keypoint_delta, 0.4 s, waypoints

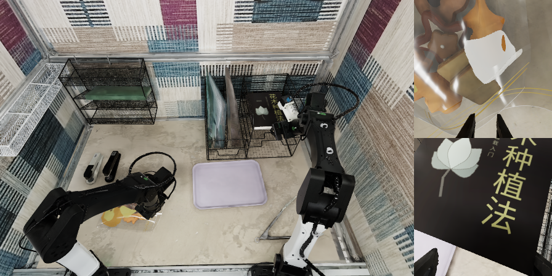R 287 685 607, -24 76 60, 93 -1 37, 91. L -223 862 354, -11 98 14, 58 -5 81, 21. Camera 909, -1 77 63, 100 2 0

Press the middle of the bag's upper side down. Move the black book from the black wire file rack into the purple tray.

R479496463490495487474501501 L495515496491503484496498491
